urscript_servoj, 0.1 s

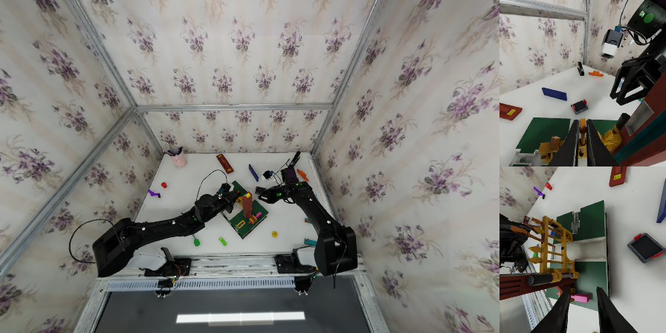R joints 10 77 57 -43 -40 -13, 278 -145 167, 24 70 -68, 61 -65 -46, 30. L joints -50 80 34 36 -2 -2, 278 -19 202, 66 -73 -17, -74 -67 3, 8. Camera -128 -71 883, 65 -1 -76, -2 -100 0
servoj([0.1692, 1.3512, 0.9983, -0.7574, -0.6932, -0.2286]) # right
rq_move(164) # right
servoj([-0.8775, 1.3949, 0.5969, 0.6329, -0.0347, -0.0404]) # left
rq_move(232) # left

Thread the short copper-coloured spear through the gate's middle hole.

rq_move(163) # right
servoj([-0.8718, 1.4558, 0.5426, 0.7958, -0.0137, -0.0198]) # left
rq_move(255) # left
